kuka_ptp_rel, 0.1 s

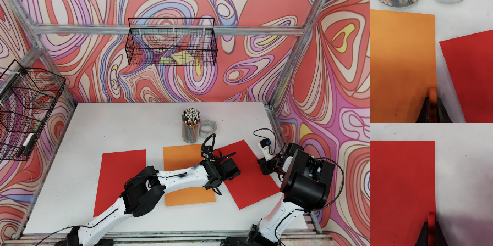R joints -31 104 45 -4 -32 -45, 354 -415 15, 60 24 -76, 36 -93 -1, 8. L joints -67 148 121 -42 -35 -65, 321 -168 15, 64 -2 -77, 8 -99 9, 8. Camera -131 -46 894, 63 -2 -77, -2 -100 1

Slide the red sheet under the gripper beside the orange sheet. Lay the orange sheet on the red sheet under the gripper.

R: PTP_REL {A1 0.15, A2 -0.57, A3 0.24, A4 -0.60, A5 0.24, A6 0.07}
R: GRIP(0.0)
L: PTP_REL {A1 0.46, A2 -4.09, A3 -5.15, A4 3.50, A5 0.91, A6 0.51}
L: GRIP(0.0)
